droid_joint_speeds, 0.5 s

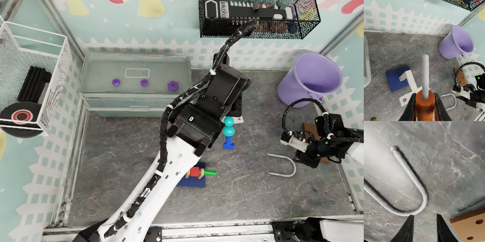R joints -8 92 59 -57 0 -58, 267 -346 56, 1 -1 -100, 76 -65 1, 28. L joints -37 98 104 -42 3 -30, 393 5 322, 63 -53 -57, -30 -84 45, 18. Camera 127 179 750, 40 -8 -91, -4 -100 7

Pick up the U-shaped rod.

[0.00, 0.00, 0.00, 0.00, 0.00, 0.00, 0.70, -0.08, 0.17, -0.06, 0.74, -0.42, 0.47, 1.00]
